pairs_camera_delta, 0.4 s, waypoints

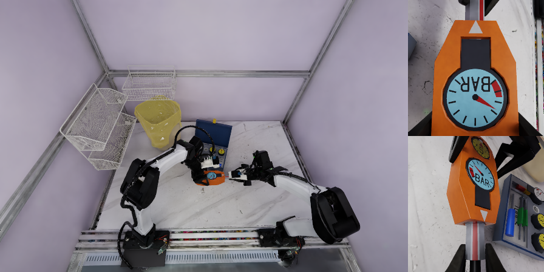R 140 207 862, -80 24 56, -7 -95 31, 20. L 11 214 858, 52 70 49, 7 54 -84, 68. Camera 901, 2 -64 -77

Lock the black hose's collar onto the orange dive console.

R: position x=+1 y=-1 z=-1 rotation rx=-21.4 ry=+0.4 rz=+1.0 grip=-20 | L: position x=+2 y=-5 z=-1 rotation rx=+13.8 ry=-1.0 rz=+1.4 grip=-41
